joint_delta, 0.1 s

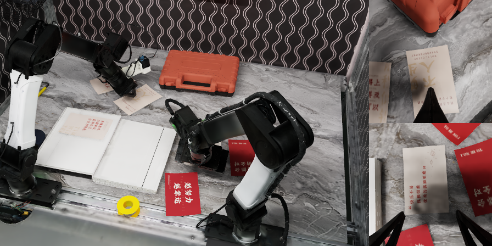R joints 51 76 28 -22 20 50, 202 -152 30, 47 4 -88, -4 -100 -6, 93. L joints -16 117 75 -22 12 24, 436 138 34, 34 -33 -88, -69 -72 0, 0. Camera -569 -286 938, 70 17 -70, 23 -97 0

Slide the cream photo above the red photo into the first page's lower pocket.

R505516490529501500501 L500500500499500500500
